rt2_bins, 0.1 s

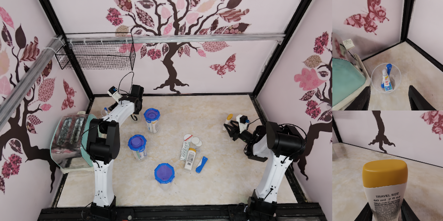R 442 -299 75, 81 58 -11, 58 -82 -2, 39. L 512 340 170, 43 79 -43, 86 -51 -6, 57. Camera -124 55 875, 64 0 -77, -2 -100 -1

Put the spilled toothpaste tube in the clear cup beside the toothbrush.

0 128 128 128 128 128 128 184 128 128 128 128 128 129 88
